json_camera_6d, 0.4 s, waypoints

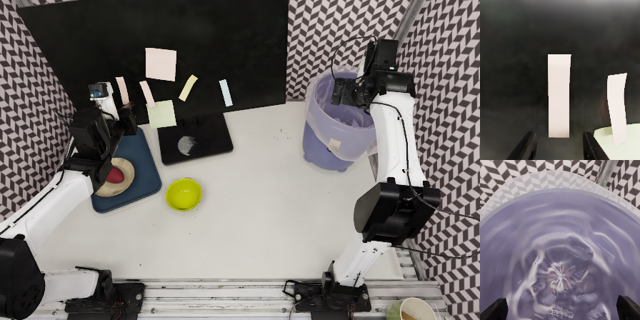R 318 -173 793, 15 -12 98, 97 19 -12, 92. L -318 -148 783, 1 -72 69, 100 -4 -7, 41. Camera 861, 1 -55 -84
{"right": {"position": [0.318, -0.173, 0.793], "rotation": [0.173, -0.974, -0.148, 0.974, 0.192, -0.123], "gripper": 0.092}, "left": {"position": [-0.318, -0.148, 0.783], "rotation": [-0.077, -0.690, -0.719, 0.997, -0.043, -0.065], "gripper": 0.041}}

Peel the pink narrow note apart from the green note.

{"right": {"position": [0.319, -0.173, 0.793], "rotation": [0.178, -0.973, -0.147, 0.973, 0.196, -0.121], "gripper": 0.092}, "left": {"position": [-0.320, -0.166, 0.792], "rotation": [-0.079, -0.682, -0.727, 0.997, -0.047, -0.064], "gripper": 0.042}}
